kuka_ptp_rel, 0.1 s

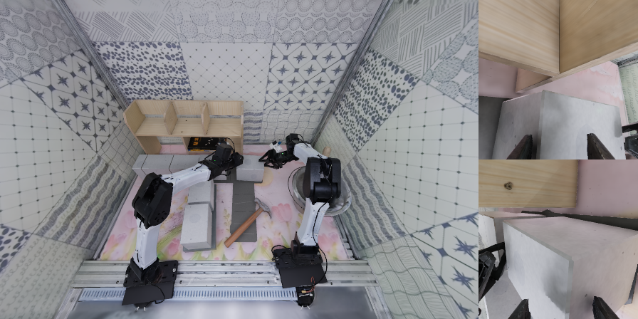R joints -9 115 87 -47 -52 9, 439 -229 125, 25 76 -60, -5 -61 -79, 48. L joints -42 123 93 -3 -1 -49, 462 -92 139, 62 -55 -56, -9 -76 64, 42. Camera -75 -44 804, 63 -6 -78, -10 -100 0

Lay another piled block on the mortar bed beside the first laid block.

R: PTP_REL {A1 0.02, A2 -0.02, A3 0.03, A4 -0.01, A5 0.09, A6 0.13}
R: GRIP(48.2)
L: PTP_REL {A1 0.13, A2 -0.17, A3 -0.53, A4 0.79, A5 -0.22, A6 0.06}
L: GRIP(40.4)
